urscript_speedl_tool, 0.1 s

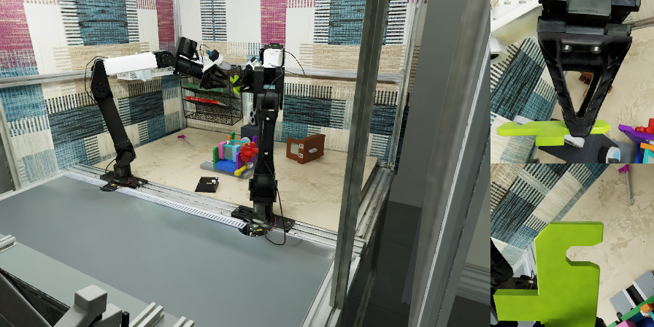R -26 229 1387, -77 46 45, 63 66 40, 32. L -84 205 1380, 92 36 14, -9 54 -84, 41. Camera 576, 0 37 93, 100 0 0

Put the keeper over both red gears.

speedl(in_tool([0.000, 0.000, 0.000, 0.00, 0.00, 0.00]), a=5) # right
rq_move(208) # right
speedl(in_tool([-0.003, 0.004, 0.022, 0.00, 0.00, 0.00]), a=5) # left
rq_move(145) # left
